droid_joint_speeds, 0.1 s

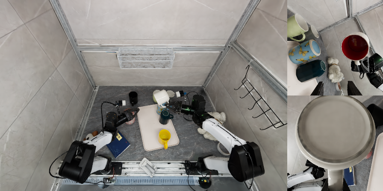R joints 14 75 47 11 -55 53, 315 -89 269, 34 93 -15, 31 -26 -91, 15. L joints -15 74 22 50 41 -64, 307 110 219, 57 -82 -1, -34 -24 91, 34. Camera -116 68 891, 64 0 -77, 0 -100 0

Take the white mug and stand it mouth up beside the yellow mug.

[0.24, 0.09, -0.13, 0.41, 0.19, 0.36, 1.00, -0.13, 0.26, 0.13, 0.36, -0.10, -0.34, 0.64]
